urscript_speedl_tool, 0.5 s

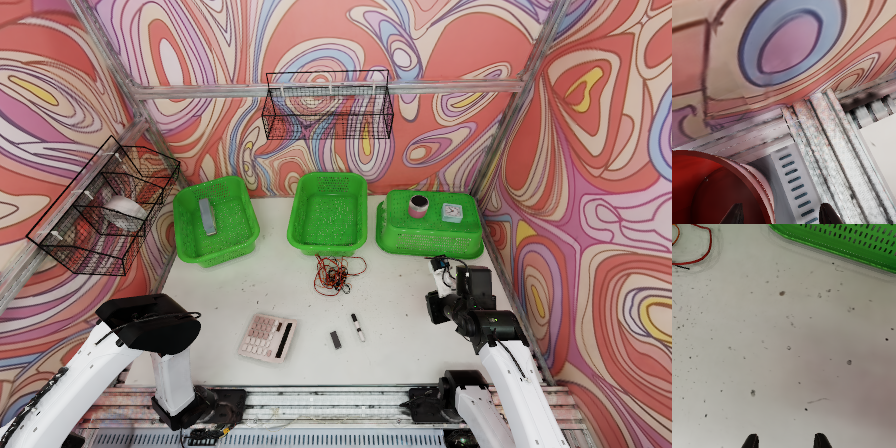R 230 705 342, -15 77 62, 97 -1 25, 27. L -561 673 28, -62 73 30, 38 -5 92, 36. Camera 853, -3 76 65, 100 3 0

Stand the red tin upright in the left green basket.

speedl(in_tool([0.000, 0.000, 0.000, 0.00, 0.00, 0.00]), a=5) # right
rq_move(183) # right
speedl(in_tool([-0.023, -0.001, 0.023, 0.01, 0.00, 0.00]), a=5) # left
rq_move(164) # left
